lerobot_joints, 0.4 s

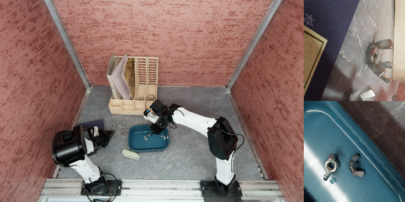R joints 45 113 89 -48 -11 -5, 292 33 93, 8 34 -94, 80 -59 -14, 32. L joints 24 98 17 34 46 -53, 309 309 17, 72 -47 -51, 43 -27 86, 8. Camera -135 51 896, 63 0 -78, 1 -100 0
{"right_j1.pos": 45.4, "right_j2.pos": 113.2, "right_j3.pos": 88.8, "right_j4.pos": -47.6, "right_j5.pos": -10.8, "right_j6.pos": -5.3, "right_grip.pos": 36, "left_j1.pos": 24.4, "left_j2.pos": 98.2, "left_j3.pos": 16.9, "left_j4.pos": 34.3, "left_j5.pos": 46.5, "left_j6.pos": -52.6, "left_grip.pos": 9}

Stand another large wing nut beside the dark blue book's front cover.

{"right_j1.pos": 46.5, "right_j2.pos": 118.7, "right_j3.pos": 88.1, "right_j4.pos": -40.6, "right_j5.pos": -11.2, "right_j6.pos": -8.1, "right_grip.pos": 25, "left_j1.pos": 27.3, "left_j2.pos": 94.2, "left_j3.pos": 16.7, "left_j4.pos": 23.6, "left_j5.pos": 48.8, "left_j6.pos": -47.2, "left_grip.pos": 26}
